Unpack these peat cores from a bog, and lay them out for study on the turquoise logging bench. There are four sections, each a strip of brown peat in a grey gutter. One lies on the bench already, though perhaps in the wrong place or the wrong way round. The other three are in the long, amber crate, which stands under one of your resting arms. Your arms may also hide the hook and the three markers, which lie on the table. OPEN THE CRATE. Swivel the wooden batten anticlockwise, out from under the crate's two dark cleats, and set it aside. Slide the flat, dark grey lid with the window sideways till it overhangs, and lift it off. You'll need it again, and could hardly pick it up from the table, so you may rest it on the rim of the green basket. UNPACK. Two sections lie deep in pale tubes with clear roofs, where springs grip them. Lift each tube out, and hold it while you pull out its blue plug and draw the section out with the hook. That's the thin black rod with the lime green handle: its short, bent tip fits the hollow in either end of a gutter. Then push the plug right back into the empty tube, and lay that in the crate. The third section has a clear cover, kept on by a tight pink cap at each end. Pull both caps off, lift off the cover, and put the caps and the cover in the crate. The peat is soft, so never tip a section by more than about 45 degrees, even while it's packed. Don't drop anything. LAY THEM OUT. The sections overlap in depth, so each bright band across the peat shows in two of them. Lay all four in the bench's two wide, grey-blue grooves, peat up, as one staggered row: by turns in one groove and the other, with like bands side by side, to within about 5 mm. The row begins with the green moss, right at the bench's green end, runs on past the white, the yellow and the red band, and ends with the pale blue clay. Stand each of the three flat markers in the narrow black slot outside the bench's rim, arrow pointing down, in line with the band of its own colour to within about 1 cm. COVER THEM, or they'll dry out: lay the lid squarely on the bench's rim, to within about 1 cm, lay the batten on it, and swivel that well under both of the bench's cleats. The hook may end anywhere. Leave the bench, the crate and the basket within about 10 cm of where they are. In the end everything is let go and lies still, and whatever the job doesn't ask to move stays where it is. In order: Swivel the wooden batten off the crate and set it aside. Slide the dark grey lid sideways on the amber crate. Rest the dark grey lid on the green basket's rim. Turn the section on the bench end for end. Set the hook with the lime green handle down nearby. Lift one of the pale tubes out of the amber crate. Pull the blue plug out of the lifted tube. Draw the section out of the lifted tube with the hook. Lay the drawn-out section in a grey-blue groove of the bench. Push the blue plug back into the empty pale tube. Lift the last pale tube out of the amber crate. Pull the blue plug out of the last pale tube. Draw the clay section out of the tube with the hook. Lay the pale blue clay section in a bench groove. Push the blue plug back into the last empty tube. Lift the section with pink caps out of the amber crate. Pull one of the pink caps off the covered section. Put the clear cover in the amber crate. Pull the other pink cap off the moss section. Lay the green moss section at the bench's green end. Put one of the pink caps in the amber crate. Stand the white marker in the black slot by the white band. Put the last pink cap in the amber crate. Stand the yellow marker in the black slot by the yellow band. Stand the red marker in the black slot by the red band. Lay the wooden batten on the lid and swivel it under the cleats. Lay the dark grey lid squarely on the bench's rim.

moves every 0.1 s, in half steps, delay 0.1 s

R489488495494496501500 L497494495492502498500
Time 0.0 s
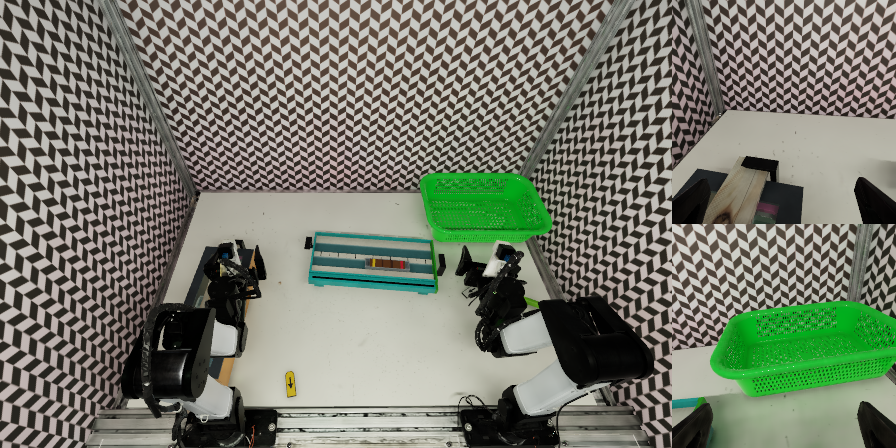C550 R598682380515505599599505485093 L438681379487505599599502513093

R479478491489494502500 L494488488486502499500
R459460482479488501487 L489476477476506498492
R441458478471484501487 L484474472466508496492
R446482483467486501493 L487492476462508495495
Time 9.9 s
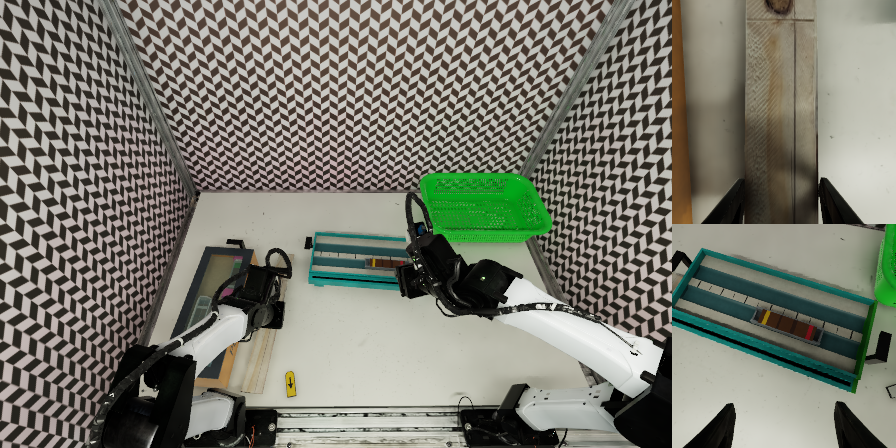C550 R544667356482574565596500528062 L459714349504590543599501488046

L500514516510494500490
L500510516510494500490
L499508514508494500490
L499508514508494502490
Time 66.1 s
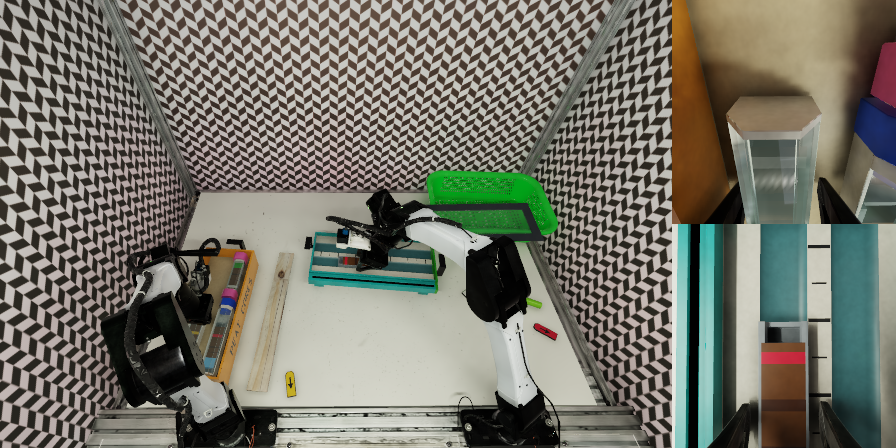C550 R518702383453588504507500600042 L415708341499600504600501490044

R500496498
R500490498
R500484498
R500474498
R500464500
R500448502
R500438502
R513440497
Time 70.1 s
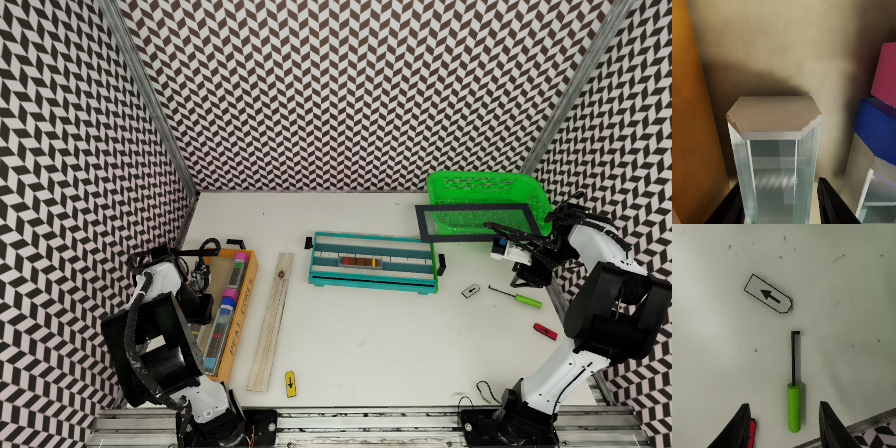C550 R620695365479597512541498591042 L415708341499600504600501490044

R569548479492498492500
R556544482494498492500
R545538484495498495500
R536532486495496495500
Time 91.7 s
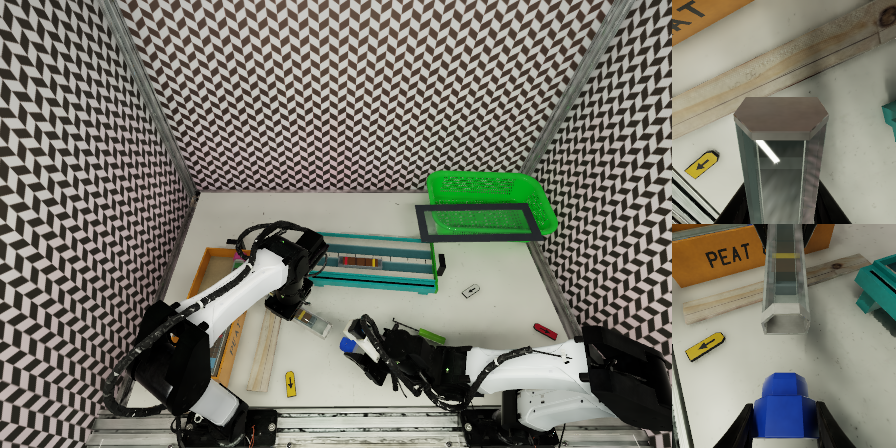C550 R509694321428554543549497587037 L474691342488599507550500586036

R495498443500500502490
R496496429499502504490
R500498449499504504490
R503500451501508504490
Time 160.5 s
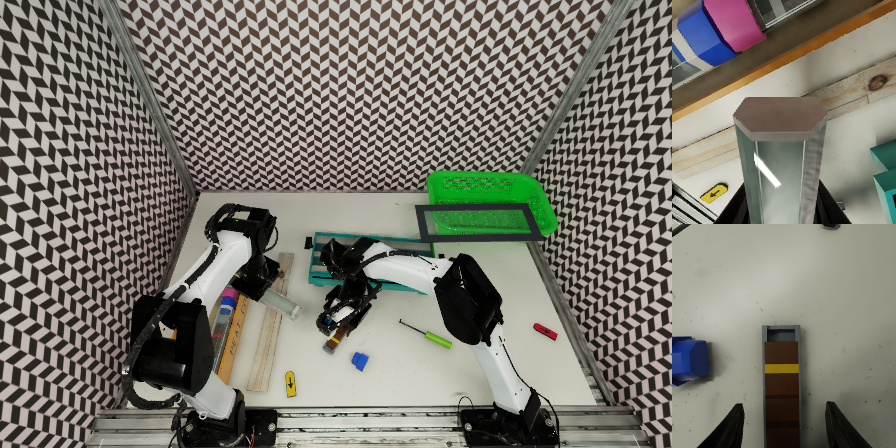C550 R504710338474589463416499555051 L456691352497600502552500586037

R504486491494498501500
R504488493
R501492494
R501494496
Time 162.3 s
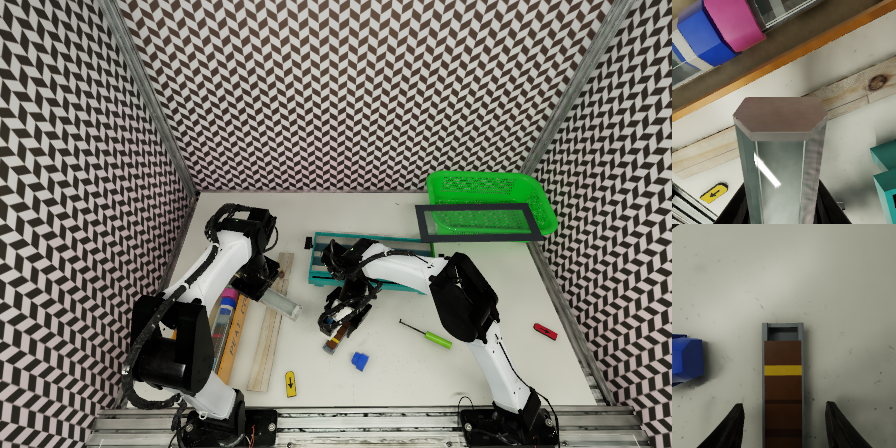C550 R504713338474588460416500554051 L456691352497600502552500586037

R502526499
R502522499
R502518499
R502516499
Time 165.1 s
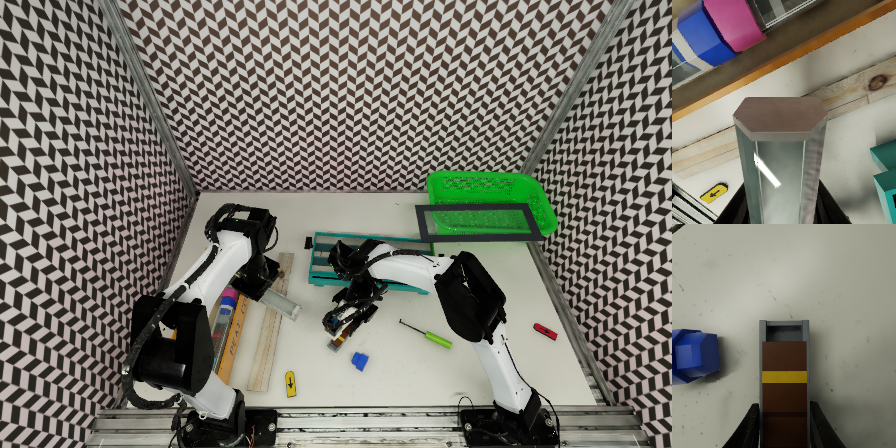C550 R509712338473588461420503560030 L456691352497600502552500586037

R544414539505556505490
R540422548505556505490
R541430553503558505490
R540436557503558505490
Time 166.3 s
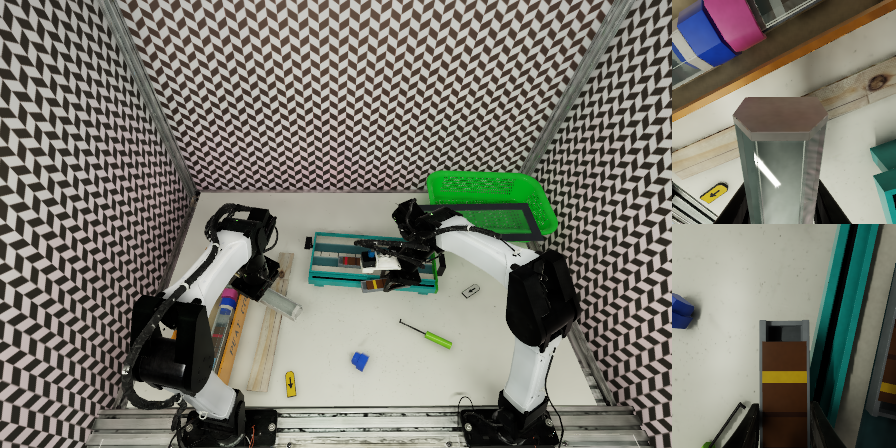C550 R533693362455589490489505599030 L456691352497600502552500586037

R516460608514532503490
R513474604510522502490
R508502590504514499490
R503514575500508498490
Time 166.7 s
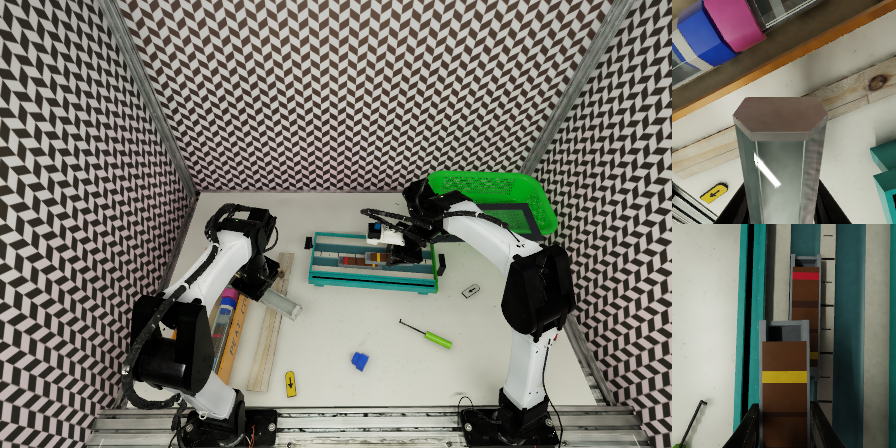C550 R536689378452588503505500600030 L456691352497600502552500586037

R495512565
R495506556
R495498546
R496500536506500501490
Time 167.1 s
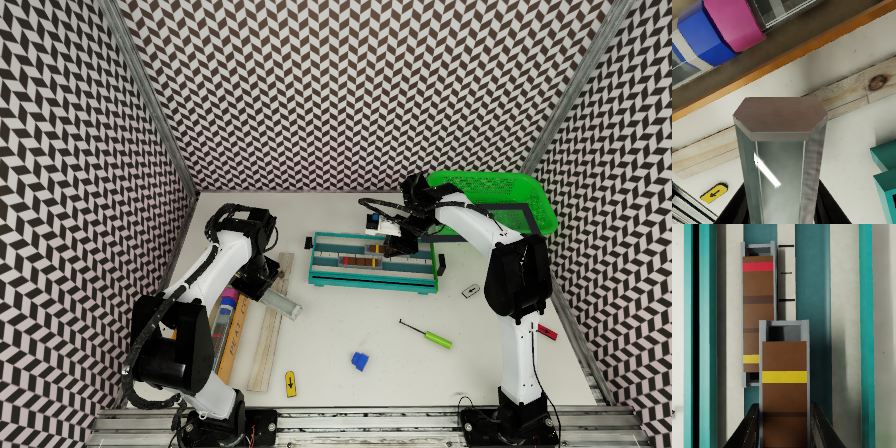C550 R536693387453588502508502600030 L456691352497600502552500586037

R496502526506500501490
R495506521506500501490
R493504521508498502490
R493504523508498502490
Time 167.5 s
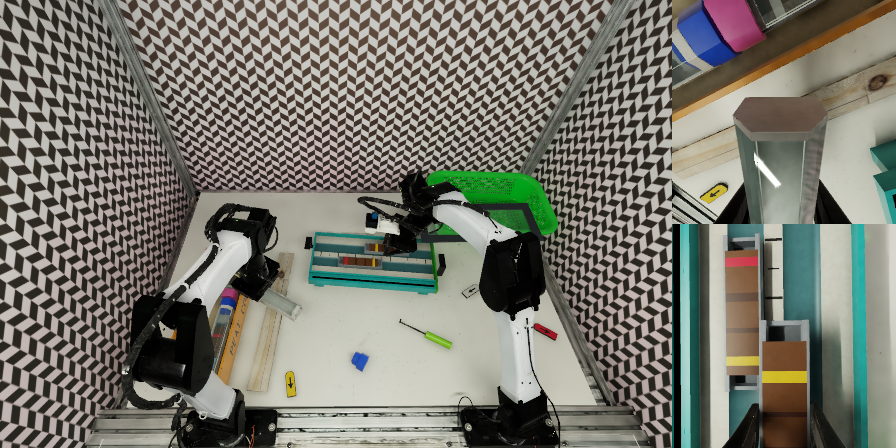C550 R536696389453588501508503600030 L456691352497600502552500586037

R492506525510500502490
R492504527510500502490
R492498525510500502490
R493498521508500502490
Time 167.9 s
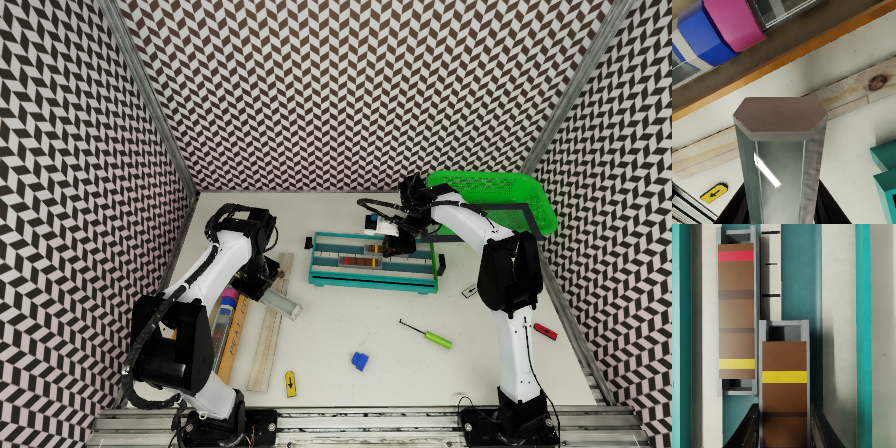C550 R536698390454589501508503600030 L456691352497600502552500586037

R493494519508500502490
R493490519510500502490
R493490519510500502490
R493488519510500502490
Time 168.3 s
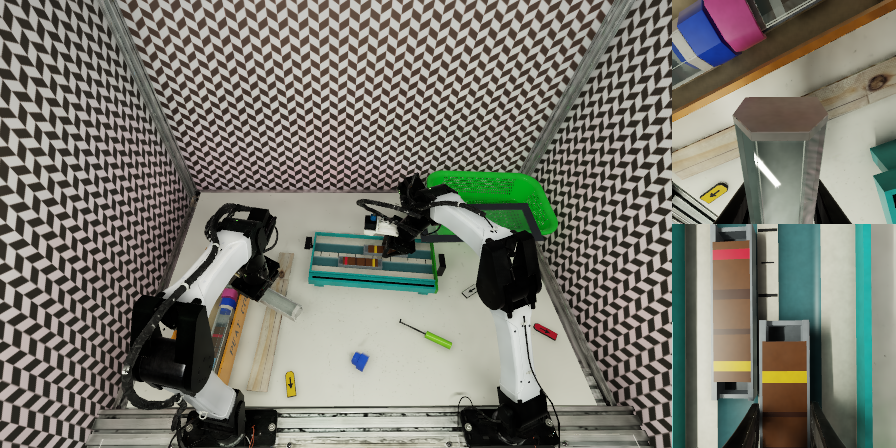C550 R536699390454589501508503600030 L456691352497600502552500586037

R494490517508500502490
R495490513506500501490
R498494510
R499500504
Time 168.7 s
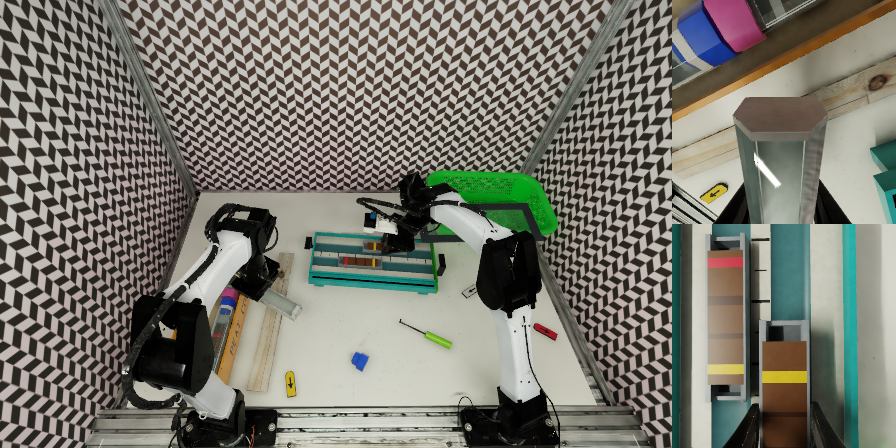C550 R535697392453588503508501600030 L456691352497600502552500586037

hold
hold
hold
hold
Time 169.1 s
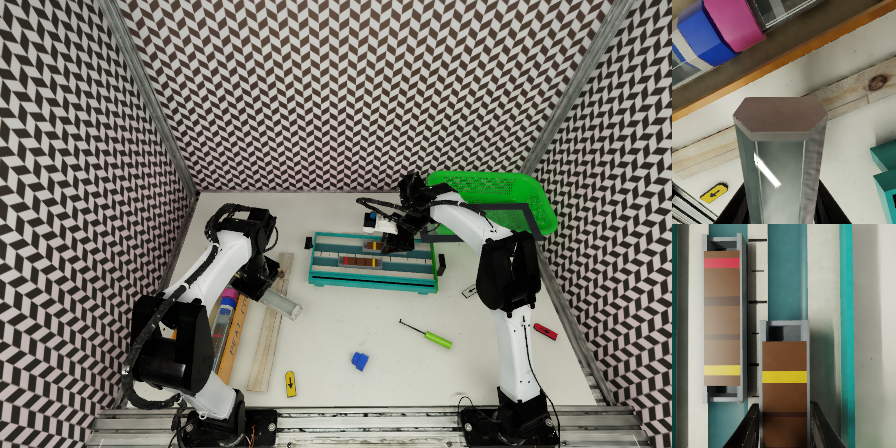C550 R535698392453588503508500600030 L456691352497600502552500586037

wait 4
R500506500
R501510502502500499490
R501514502
R501520502
R502526499
R503528495
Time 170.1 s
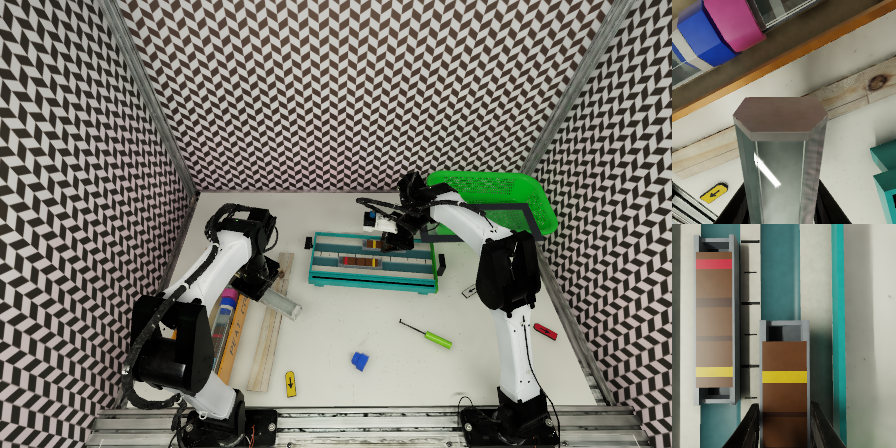C550 R535697394453588506508498600030 L456691352497600502552500586037

R504526493
R504520493
R502516492
R504516491
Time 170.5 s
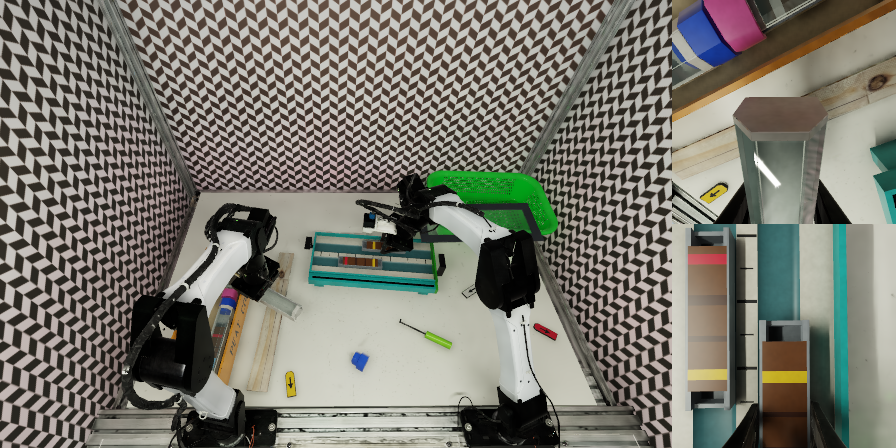C550 R535699394453588506508498600030 L456691352497600502552500586037

R502512492
R501504496
hold
hold
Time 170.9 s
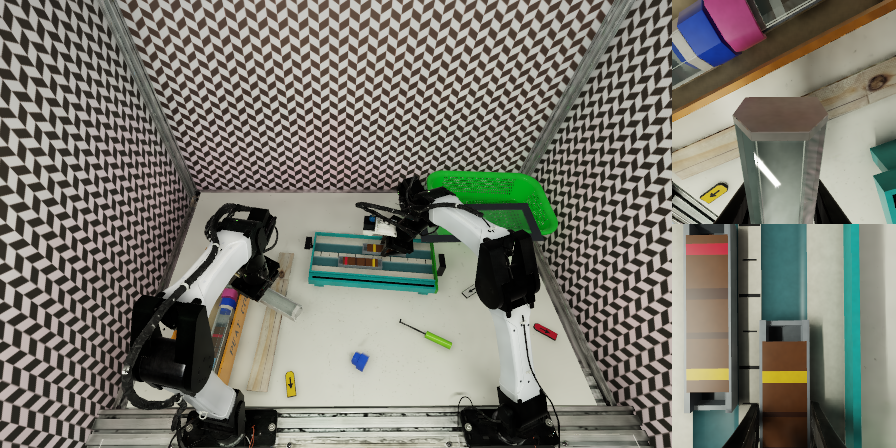C550 R535701393453588504508499600030 L456691352497600502552500586037

R500500498500500500514
R500500498500500500513
R500500498500500500510
hold
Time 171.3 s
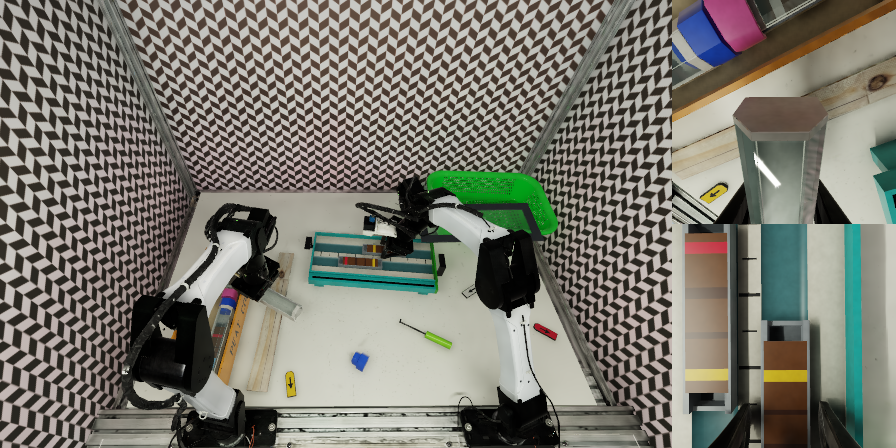C550 R535701393453588504508499600041 L456691352497600502552500586037

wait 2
R500490500
R500484500
R500474500
R500464502
R499448504
R500434502
R499440487501502504500
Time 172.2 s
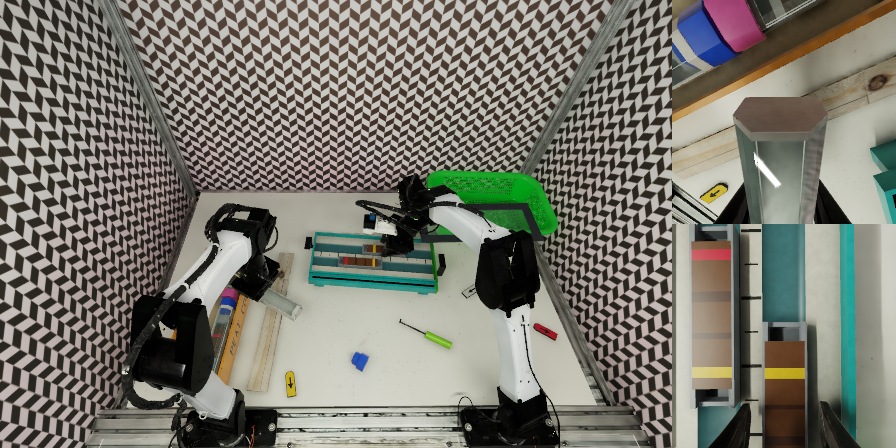C550 R535697394453588505508498600042 L456691352497600502552500586037

R498454467501504506500
R496460437499508512505
R492452422502514519505
R484446447508512520500
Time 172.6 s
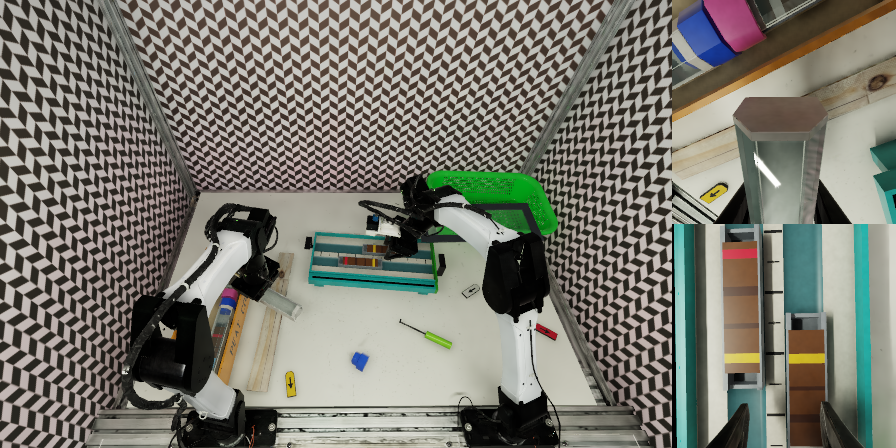C550 R538696384453588503511503599046 L456691352497600502552500586037

R473448450511512525505
R467460449512514527505
R472476426508516529500
R473470450509512525500
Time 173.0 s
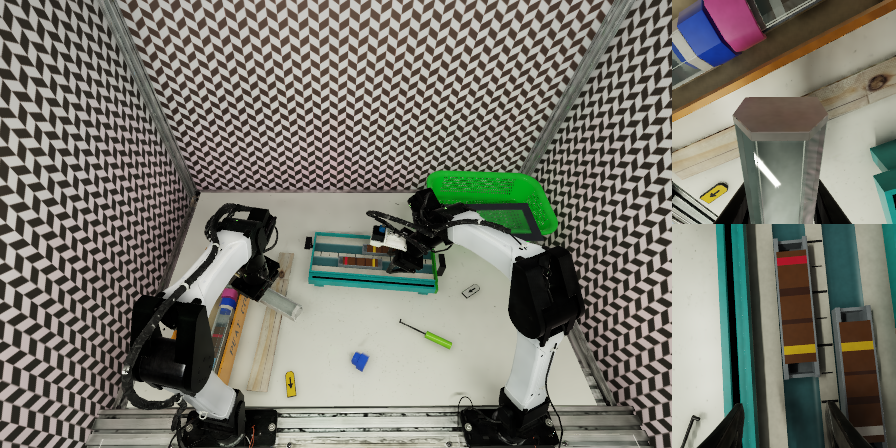C550 R537694375448585507516501599051 L456691352497600502552500586037

R468462460512514527505
R469466458514514530505
R473480432510516529500
R472472454509512525500
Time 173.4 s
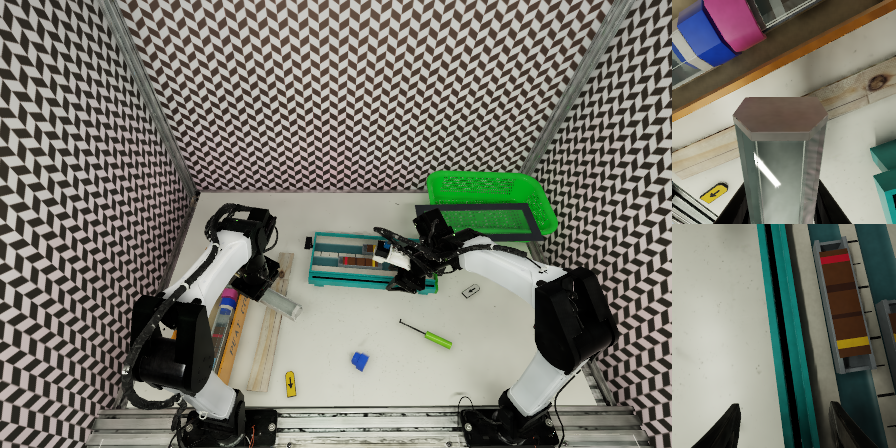C550 R536695363442581512522501598055 L456691352497600502552500586037

R470470462512514527500
R469474458512514527500
R473486432510516529500
R475478457511514525500
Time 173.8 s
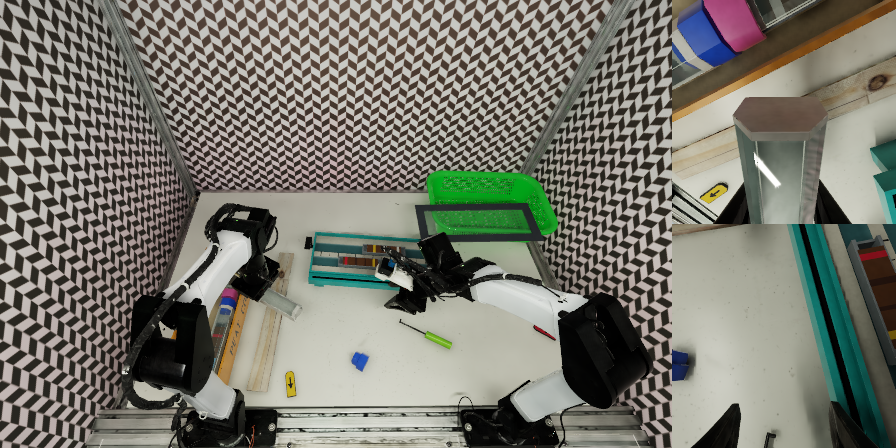C550 R535696351436575517526501596055 L456691352497600502552500586037

R475476467513516526500
R473480467514520526500
R474492443514520528500
R478482464513518524500
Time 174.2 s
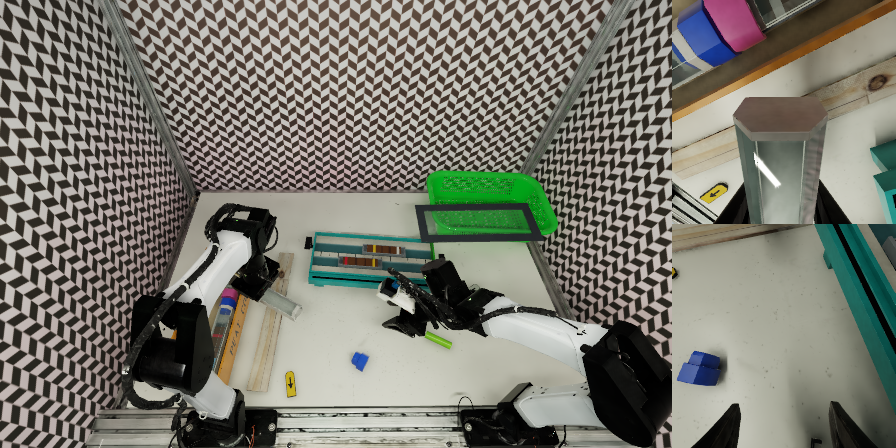C550 R533698340431570521530501595055 L456691352497600502552500586037

R477478474514520526500
R471480475516522528500
R471494448514522528500
R476484470511522525500
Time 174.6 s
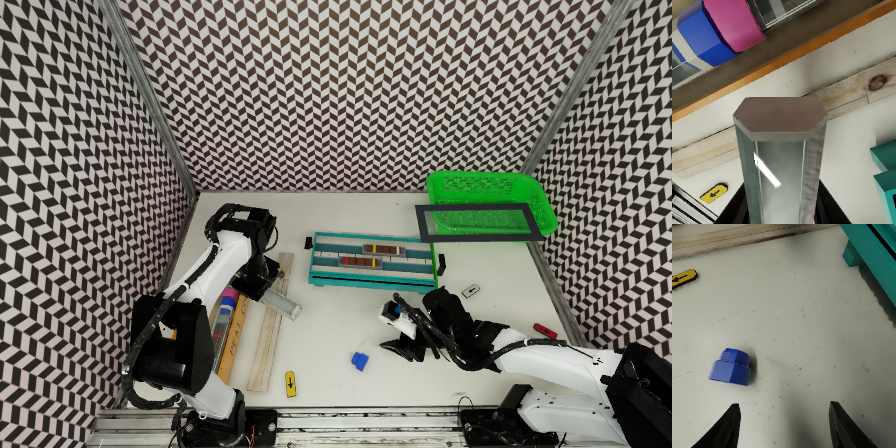C550 R531702329428564526534500594055 L456691352497600502552500586037

R473480485514524528500
R469478493514526530500
R470488481514524530500
R471486485510522527500
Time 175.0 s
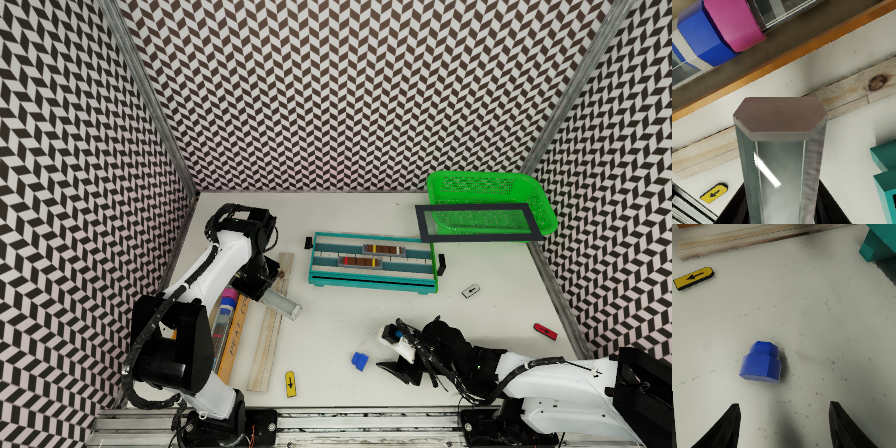C550 R529706320426559532538499592055 L456691352497600502552500586037

R472476498512524529500
R475464511510522527500
R476468517509518525500
R475470521507516524500
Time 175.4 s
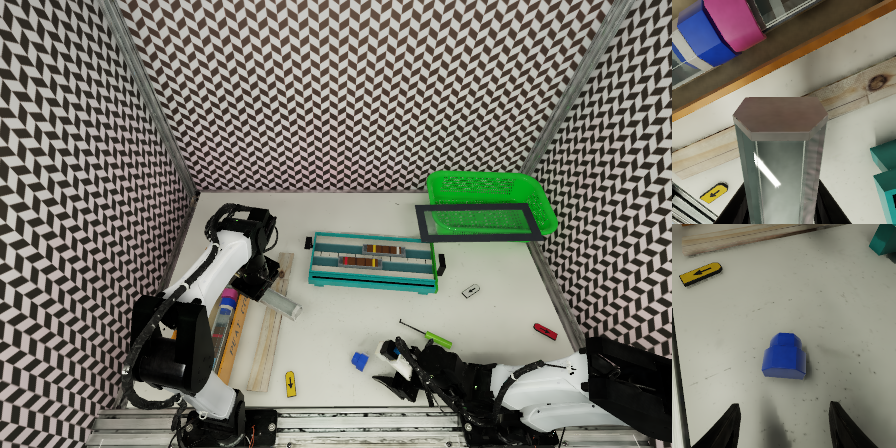C550 R527709315425555537543498590055 L456691352497600502552500586037

R476482515506512520500
R477484509506510520500
R475478509506508520500
R473476510506508520500
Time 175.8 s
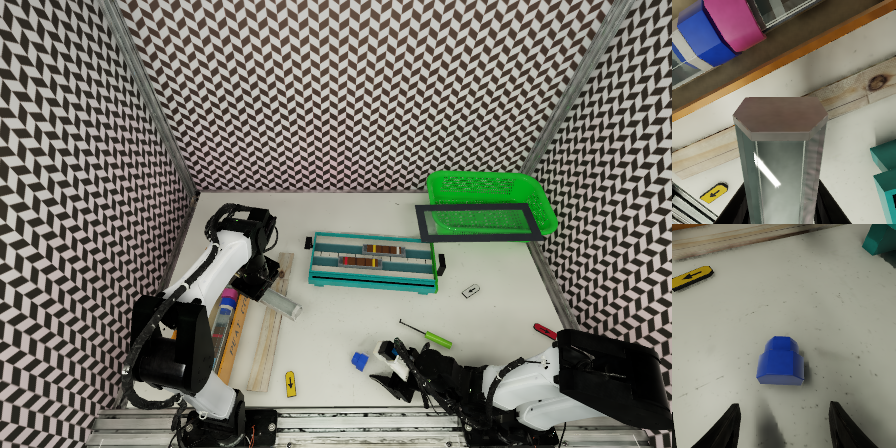C550 R525712316426554540546497589055 L456691352497600502552500586037

R475474511506508520500
R477474509504506517500
R481470510504506517500
R484468508502506517500
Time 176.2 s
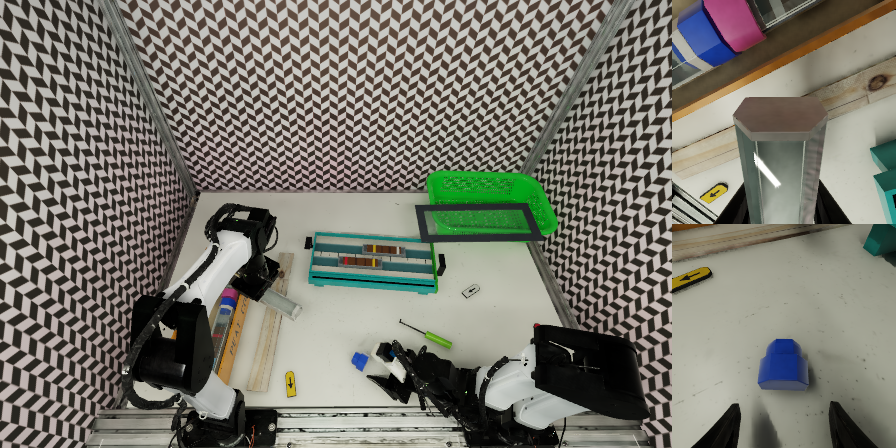C550 R524713316425552541547497588055 L456691352497600502552500586037

R486472509503506515500
R486476507501506513500
R488476507501504513500
R488480506502504511500
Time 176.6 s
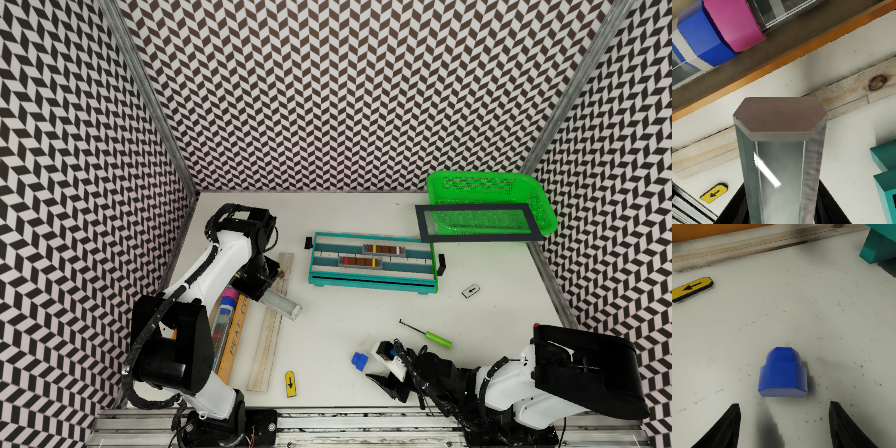C550 R523711317424550542548498588055 L456691352497600502552500586037

R491484504502502509500
R493490503
R496496501
hold
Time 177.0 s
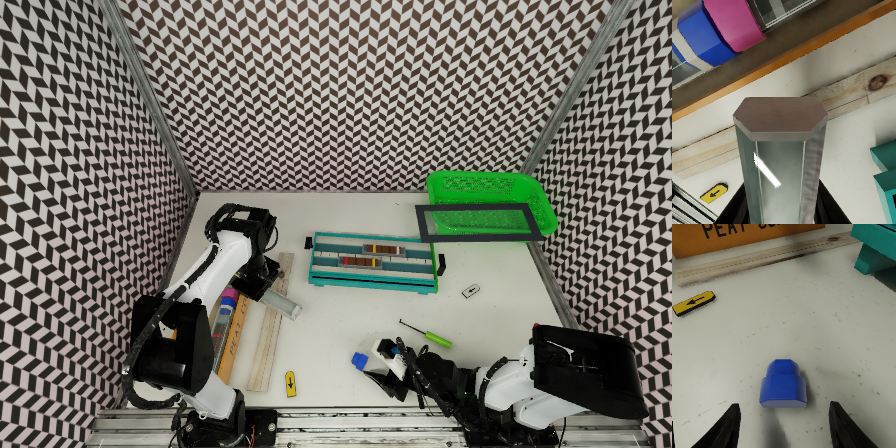C550 R522709317423546544549499587055 L456691352497600502552500586037

hold
hold
R493510503
R487520503
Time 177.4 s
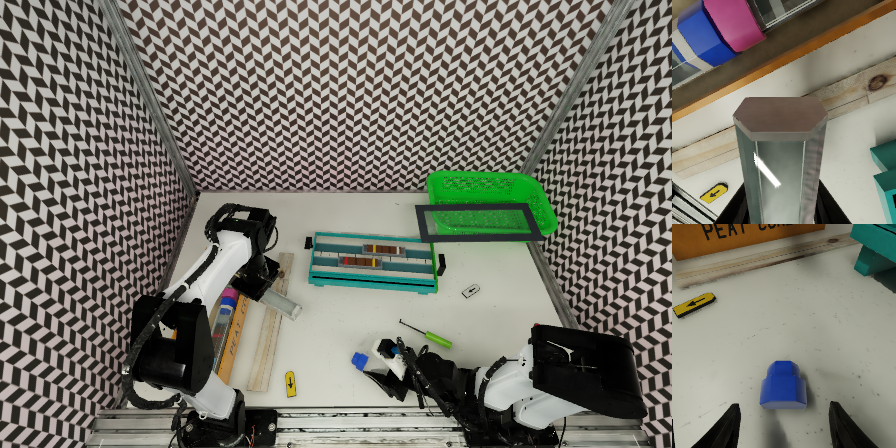C550 R522709317423546544549499587055 L456691352497600502552500586037

R482524506
R479512510
R477498509503500507500
R479496510502500509500
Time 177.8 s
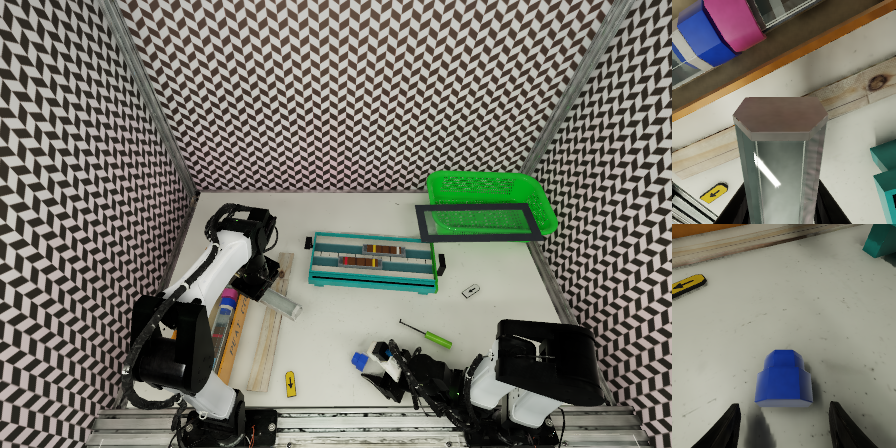C550 R521715318424549543549499587055 L456691352497600502552500586037

R484498508503500507500
R488506507
R488506509
R488502509
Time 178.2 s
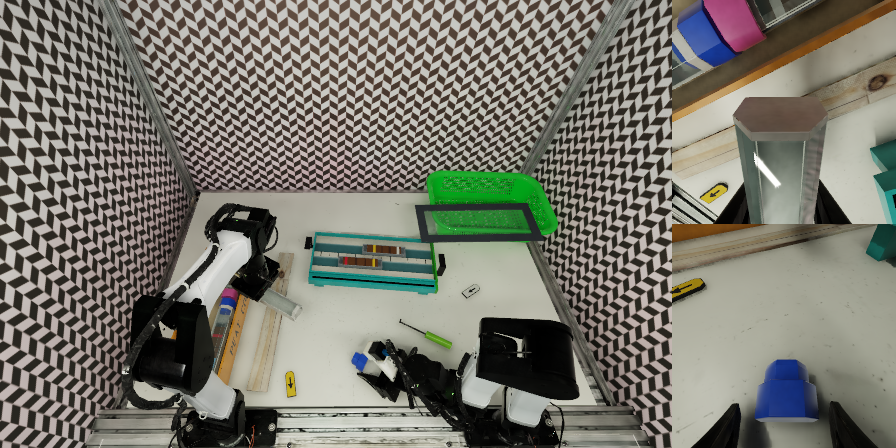C550 R519716319424548543549499587055 L456691352497600502552500586037

R492498506
R497494505
R499496504
hold
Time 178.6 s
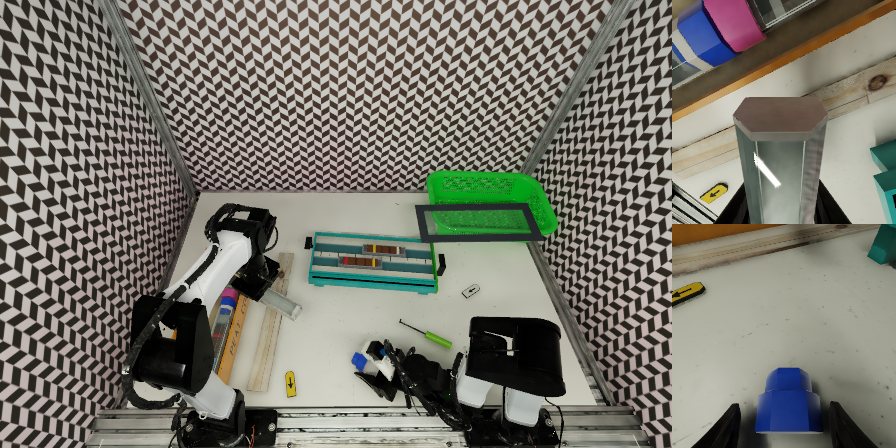C550 R517716319423546544549499587055 L456691352497600502552500586037

hold
hold
hold
R500502500500500500470
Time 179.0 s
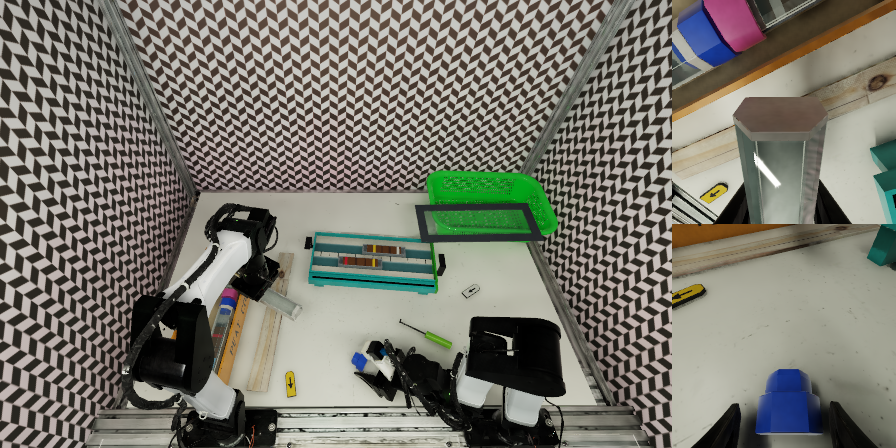C550 R517716319423546544549499587055 L456691352497600502552500586037

R502502500500500500470
R502502500500500498483
R502502500500500498489
R502502500500500498489
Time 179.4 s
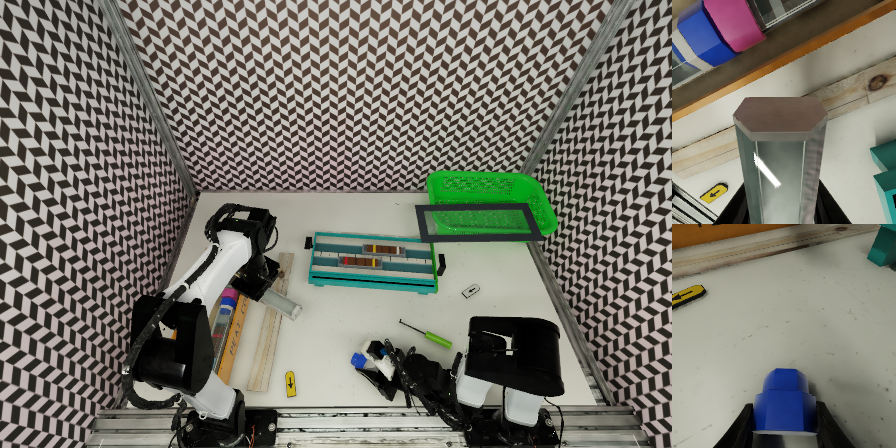C550 R517716319422546544549500587037 L456691352497600502552500586037

R502502500500500498489
R502490500
R502476500
R498466501
R491460504
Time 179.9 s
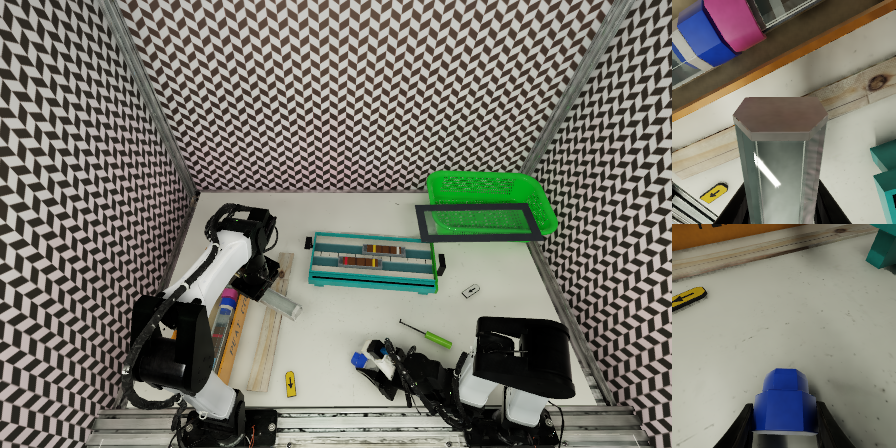C550 R517714319422545544549500587037 L456691352497600502552500586037

R482456508
R475448511498500491490
R464444514498500491490 L505500497
R459448517496500489490 L510502494
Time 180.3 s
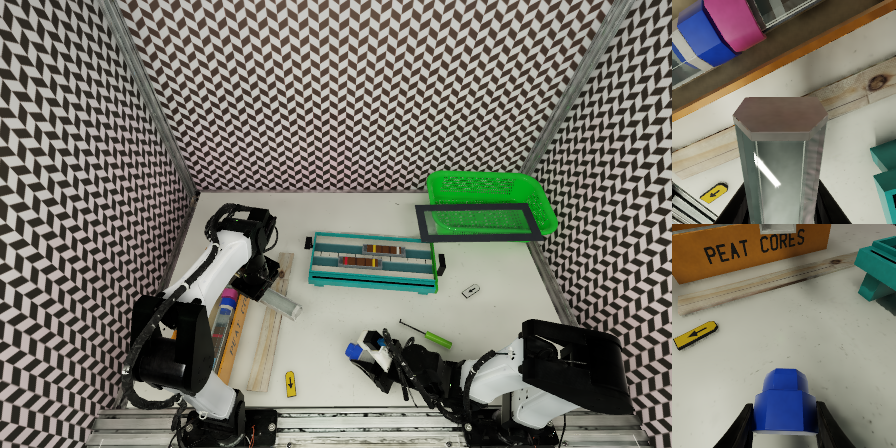C550 R512703321421542545549500587037 L456691352497600502552500586037

R463468516495500485490 L514502493
R458478521495500485490 L516502492
R451476524497500487490 L517502488
R447476525498500491490 L515502487
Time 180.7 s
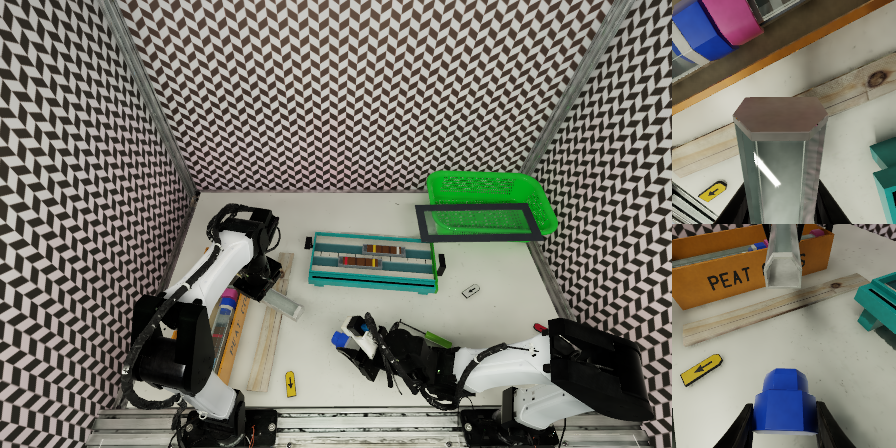C550 R504694325422544545550500587037 L458691352497600502552500585037

R464490514498498491490 L511502488
R473498512498498491490 L506500491
R474500513499498494490 L504500493
R468494515 L501498494
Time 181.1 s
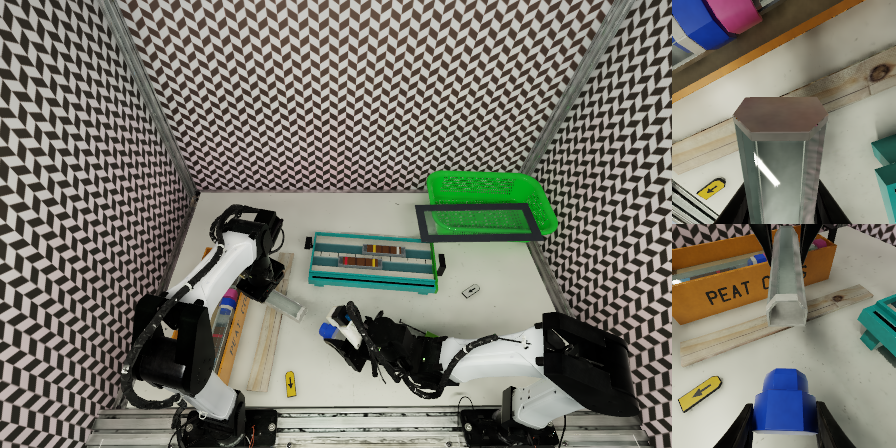C550 R497691329423546545550499587037 L459692351497600501552501586037

R468492513 L501498494
R473490510 L501498494
R477490509 L501498494
R479492510 L501498496
